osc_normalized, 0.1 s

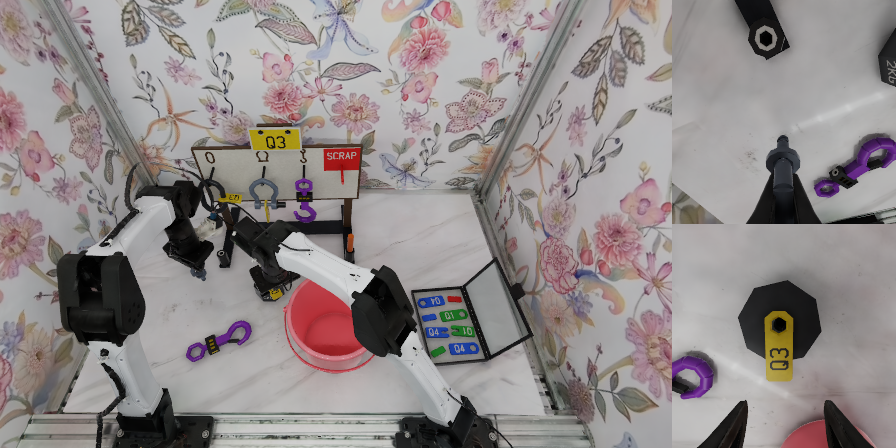R 318 90 111, 22 12 -97, 53 -85 2, 55. L 359 293 122, -1 1 -100, -41 -91 0, 11. Camera -130 -55 880, 64 0 -77, 0 -100 1

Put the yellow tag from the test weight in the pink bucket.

[-0.001, 0.003, -0.018, 0.000, 0.000, 0.000, -0.17, 0.002, -0.003, 0.005, -0.001, -0.003, -0.003, 0.87]
